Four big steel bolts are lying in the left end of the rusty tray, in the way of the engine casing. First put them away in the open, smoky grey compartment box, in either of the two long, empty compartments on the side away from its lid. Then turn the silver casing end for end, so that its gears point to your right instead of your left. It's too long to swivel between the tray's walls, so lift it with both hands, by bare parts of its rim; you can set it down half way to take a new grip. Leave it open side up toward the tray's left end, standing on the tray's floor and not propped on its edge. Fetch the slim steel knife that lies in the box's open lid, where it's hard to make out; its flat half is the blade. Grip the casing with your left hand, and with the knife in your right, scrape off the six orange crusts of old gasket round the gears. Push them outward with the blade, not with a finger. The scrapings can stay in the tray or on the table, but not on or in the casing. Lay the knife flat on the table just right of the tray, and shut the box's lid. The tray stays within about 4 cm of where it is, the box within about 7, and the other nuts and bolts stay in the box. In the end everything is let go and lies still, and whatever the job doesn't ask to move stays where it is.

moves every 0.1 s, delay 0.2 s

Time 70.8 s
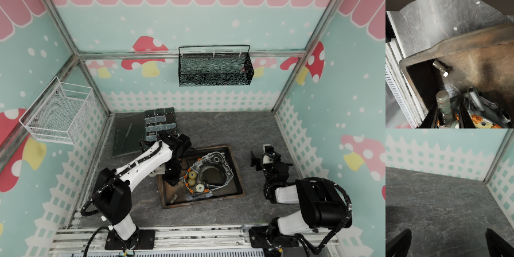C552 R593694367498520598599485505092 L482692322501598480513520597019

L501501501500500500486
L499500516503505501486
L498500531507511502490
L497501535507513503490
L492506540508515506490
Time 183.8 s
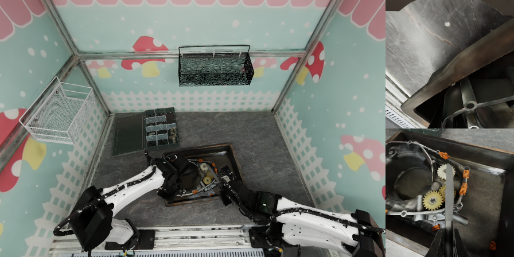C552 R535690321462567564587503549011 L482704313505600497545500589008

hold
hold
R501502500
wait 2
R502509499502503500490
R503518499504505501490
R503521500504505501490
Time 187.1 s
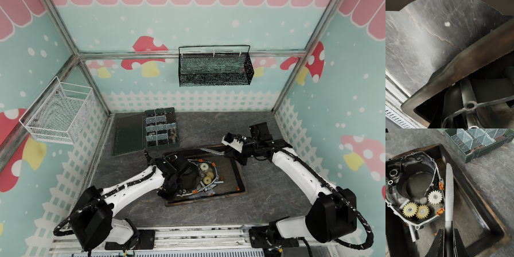C552 R541676352429567521529502596011 L482704313505600497545500589008

R491517485494469504490
R493518481494471504490
R495514479493476504490
R496509480493484505490
R496505482493491505490
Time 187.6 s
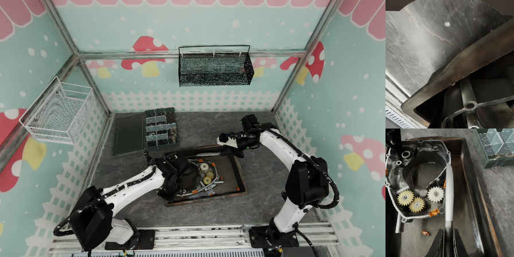C552 R538683356427568495494500600011 L482704313505600497545500589008

R496503483493495505490
R496505484491497505490
R496507484490498505490
R496508486490499504490
R496509487490499504490
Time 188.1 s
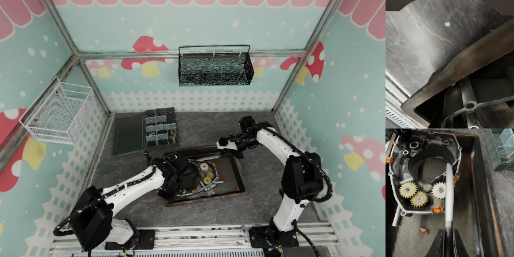C552 R538687355428568489483498599011 L482704313505600497545500589008

R496508487491500504490
R496505487491500504490
R496502487491500504490
R496499488491500504490
R496498487490500504490
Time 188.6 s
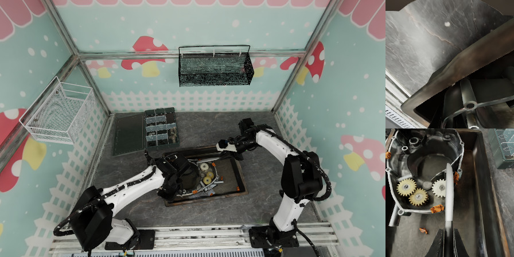C552 R538690354428568489483498599011 L482704313505600497545500589008

R496498487490500504490
R496499487490500504490
R497500489492500503490
R499500492494500501490
R500500495496500500490
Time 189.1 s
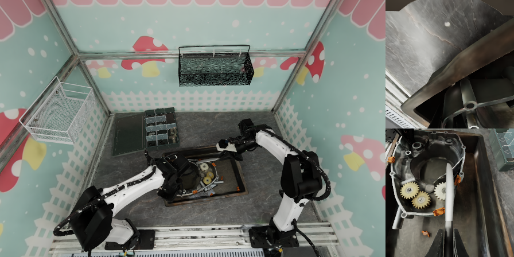C552 R537690353426565486483502598011 L482704313505600497545500589008

R500501497
hold
hold
hold
hold
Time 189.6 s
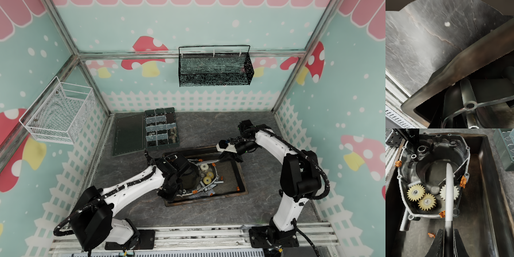C552 R537690351426565483483506598011 L482704313505600497545500589008

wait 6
R501489499501507500490
R501478497500515500490
R501471492500521500490
R501465490501525500490
R501472487502526499490
R501482484500527499490
R502489481500528499490
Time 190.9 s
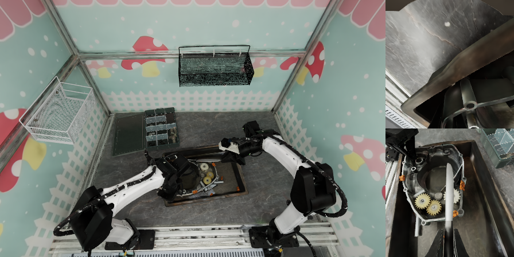C552 R538682346423564496502510600011 L482704313505600497545500589008

R503491482501529499490
R503491483502529499490
R503489485503530499490
R504490487503531499490
R505491488503532499490
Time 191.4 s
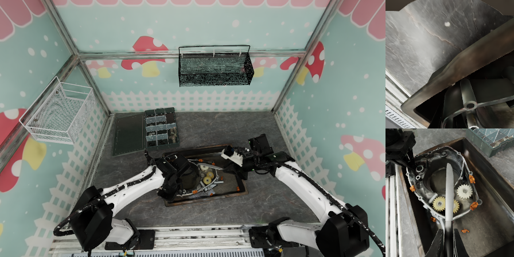C552 R539678331427566517534514593011 L482704313505600497545500589008

R507497493503533499490
R507502498504534500490
R508510507504534500490
R508512515505533501490
R507506521507529502490
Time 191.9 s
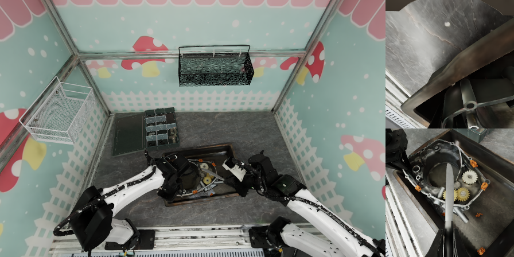C552 R539680320437570532557514581011 L482704313505600497545500589008

R504502523509521503490
R502496522511514505490
R500494521511510505490
R498493518511507505490
R496492517511505505490
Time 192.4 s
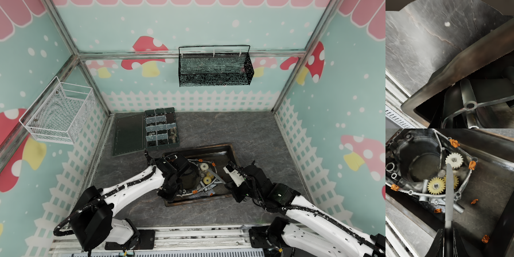C552 R542689320449575543575514565011 L482704313505600497545500589008

R496493516511504505490
R495494515511503505490
R495492515511503505490
R495489515511503505490
R495486515511503505490
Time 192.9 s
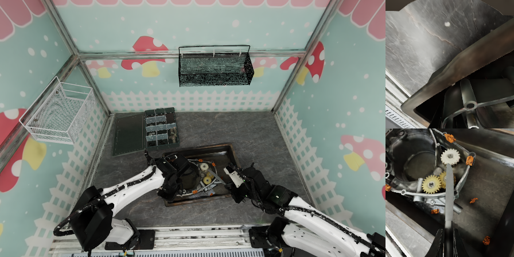C552 R542692320449574544576514564011 L482704313505600497545500589008

R495485515510503504490
R496485514510503504490
R496485514510503504490
R496486512509502504490
R496488510507502504490
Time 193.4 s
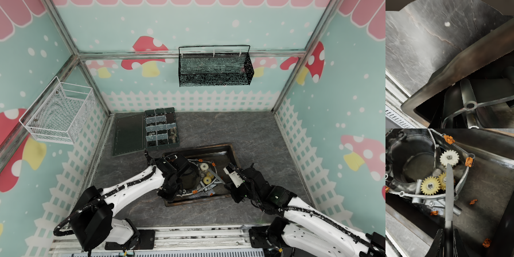C552 R542692321449573546576513563010 L482704313505600497545500589008

R497491507505501503490
R498495504503500502490
R499498501
hold
hold
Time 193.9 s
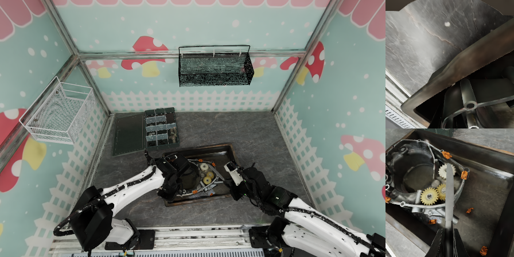C552 R541689324448567552577511563010 L482704313505600497545500589008

hold
R499506501498500499490
R499511502497500498490
R499516502497500498490
R500518502
R501515501
R502511502
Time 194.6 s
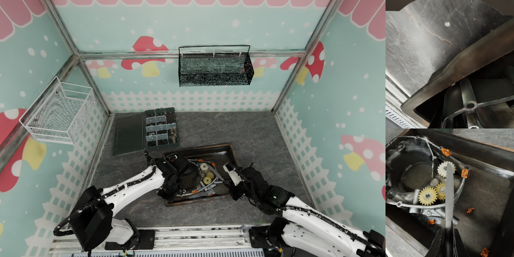C552 R541692324449569551577511562010 L482704313505600497545500589008

R508506503
R514503504
R518503502
R519503500
R521504499499498498490
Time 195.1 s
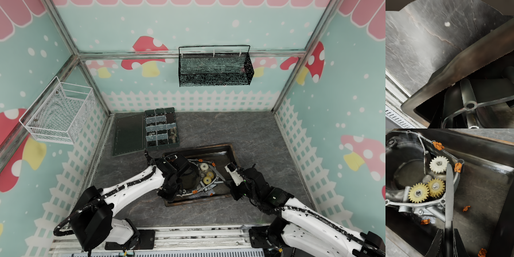C552 R544695326449568552578512561010 L482704313505600497545500589008

R525505501498500497490
R528506502498501496490
R522507496497497497490
R517487492496495498490
R514466491496494498490
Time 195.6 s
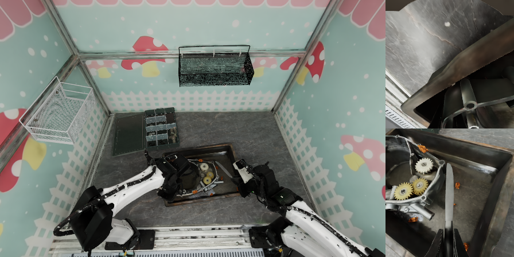C552 R552694329450566555580511559010 L482704313505600497545500589008

R504456495496487499490
R495455498497479500490
R487473498495473499490
R483487498492470499490
R478492502494469500490
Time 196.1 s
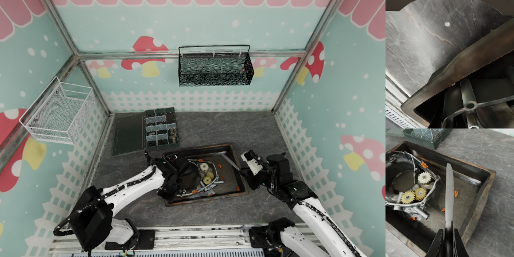C552 R557678333446566552574508567010 L482704313505600497545500589008

R477491506496469501490
R474491510498469502490
R474493512498469503490
R474495513498469503490
R475495513497470503490
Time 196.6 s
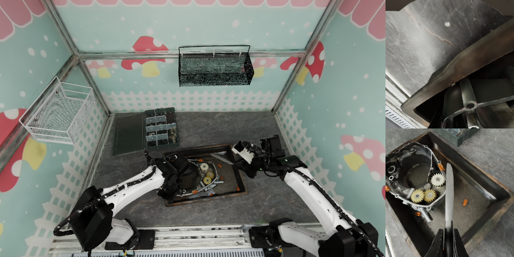C552 R550678340436570531551509586010 L482704313505600497545500589008

R475496511497470504490
R476496509496470504490
R478502502495470504490
R480506497494470503490
R486513488492472503490
